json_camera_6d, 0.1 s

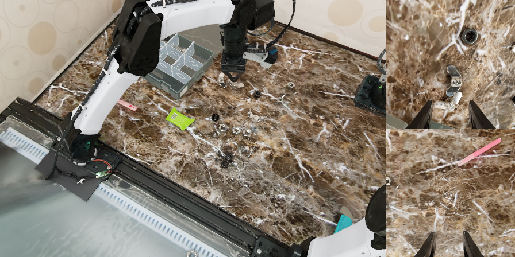R 428 -61 646, 20 9 98, 88 42 -22, 31. L 126 -172 796, 13 47 87, -19 88 -44, 43. Camera 696, 0 -45 -89
{"right": {"position": [0.428, -0.061, 0.646], "rotation": [0.426, -0.905, -0.005, 0.882, 0.417, -0.219], "gripper": 0.031}, "left": {"position": [0.126, -0.172, 0.796], "rotation": [0.973, 0.106, -0.207, -0.190, 0.877, -0.442], "gripper": 0.043}}

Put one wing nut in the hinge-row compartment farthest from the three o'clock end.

{"right": {"position": [0.428, -0.061, 0.646], "rotation": [0.426, -0.905, -0.005, 0.882, 0.417, -0.218], "gripper": 0.031}, "left": {"position": [0.132, -0.173, 0.790], "rotation": [0.970, 0.085, -0.229, -0.181, 0.877, -0.444], "gripper": 0.044}}
